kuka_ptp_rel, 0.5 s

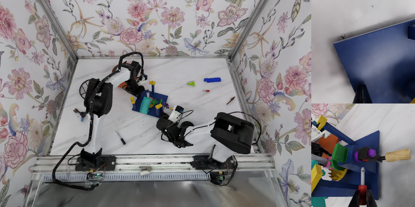R joints 64 91 27 27 44 74, 250 -50 66, 87 20 -45, -15 -75 -64, 9. L joints -23 131 104 -60 12 11, 403 100 23, -4 -21 -98, -55 -81 20, 0. Camera -159 4 903, 50 -1 -87, -1 -100 0

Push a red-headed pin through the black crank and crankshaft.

R: PTP_REL {A1 0.21, A2 1.89, A3 0.05, A4 2.21, A5 3.25, A6 0.85}
R: GRIP(0.0)
